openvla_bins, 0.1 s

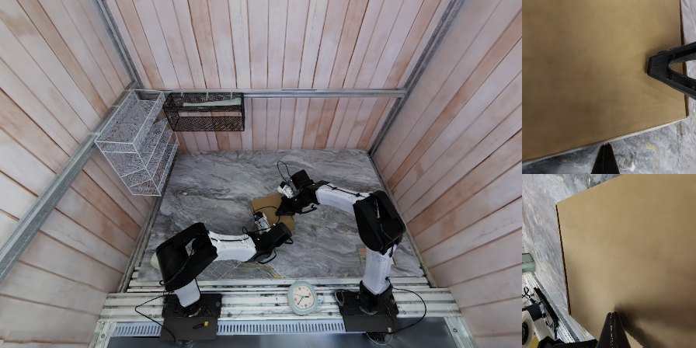R 73 169 914, -66 50 56, 72 24 65, 0. L 61 250 885, 28 0 96, 81 -53 -23, 0. Camera 878, -1 -64 -77

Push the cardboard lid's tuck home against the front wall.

128 128 128 128 128 128 0 127 126 131 128 128 128 0
